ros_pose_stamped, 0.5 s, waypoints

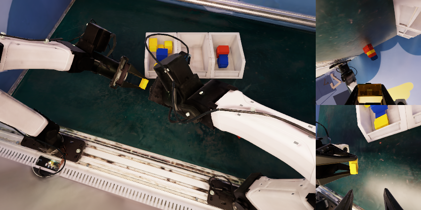R 213 8 151, 42 50 -76, 12 -86 -49, 43. L 248 79 115, 6 -89 -45, 88 -16 44, 31. Camera -87 -78 699, 42 13 -90, 28 -96 -1
right_pose: {position: {x: 0.2127, y: 0.0082, z: 0.1508}, orientation: {x: -0.938, y: -0.003, z: -0.224, w: 0.264}}
right_gripper: {position: 0.0425}
left_pose: {position: {x: 0.2478, y: 0.0791, z: 0.1148}, orientation: {x: 0.720, y: 0.454, z: -0.251, w: 0.462}}
left_gripper: {position: 0.0308}

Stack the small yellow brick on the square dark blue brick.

right_pose: {position: {x: 0.2218, y: 0.0332, z: 0.1522}, orientation: {x: -0.923, y: 0.005, z: -0.249, w: 0.294}}
right_gripper: {position: 0.0416}
left_pose: {position: {x: 0.2532, y: 0.0783, z: 0.1087}, orientation: {x: 0.711, y: 0.443, z: -0.257, w: 0.482}}
left_gripper: {position: 0.0000}
